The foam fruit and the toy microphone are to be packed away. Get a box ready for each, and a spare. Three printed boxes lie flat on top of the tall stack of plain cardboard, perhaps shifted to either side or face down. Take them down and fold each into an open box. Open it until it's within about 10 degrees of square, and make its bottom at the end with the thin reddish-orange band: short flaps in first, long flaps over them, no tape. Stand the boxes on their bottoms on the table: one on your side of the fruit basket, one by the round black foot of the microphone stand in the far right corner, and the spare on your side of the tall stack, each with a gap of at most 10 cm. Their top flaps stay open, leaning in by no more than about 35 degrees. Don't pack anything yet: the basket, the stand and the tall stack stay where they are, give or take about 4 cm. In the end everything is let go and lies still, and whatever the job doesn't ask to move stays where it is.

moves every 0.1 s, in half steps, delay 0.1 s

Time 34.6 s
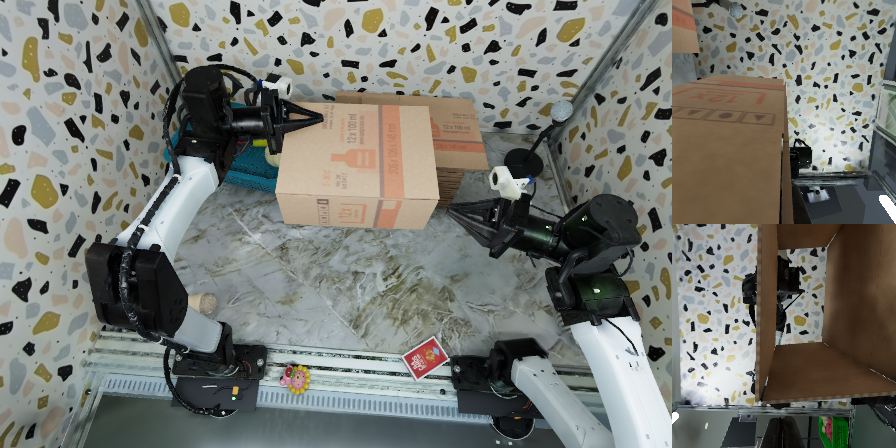C559 R546617328407497536499600506001 L495614374600499509499400499002

R469530463487508499500
R442530496487508499500
R448528520487512499500
R475522569491522499500
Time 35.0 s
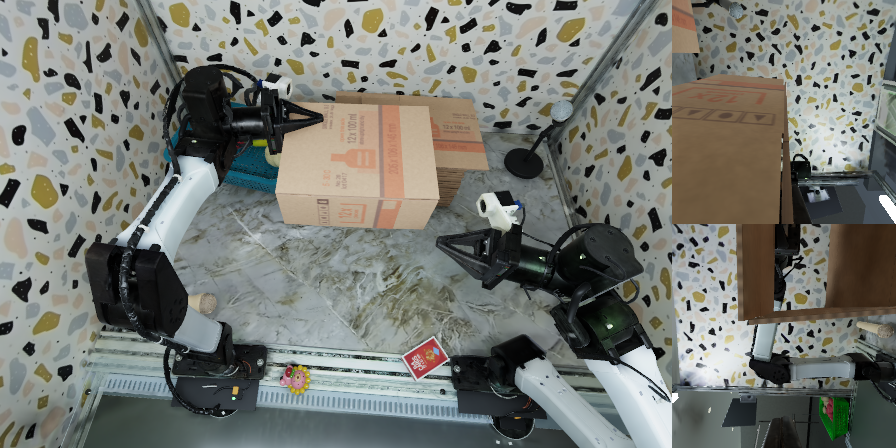C559 R538619316404498528499600503000 L495614374600499509499400499002

R496512604496526502500
R501504586501518502500
R493498577504510505500
R487490566509504507500
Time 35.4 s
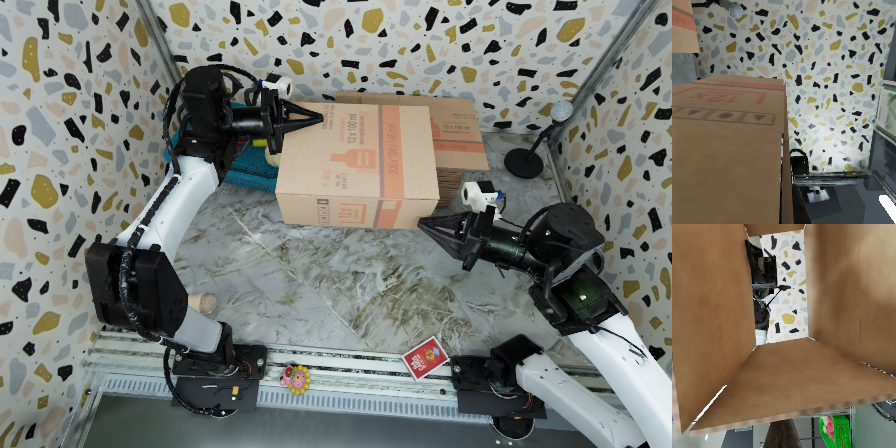C559 R535624328407504537503600496000 L495614374600499509499400499002

R485484556512502508500
R468488544512502508500
R453488528512502508500
R464478513515502509500
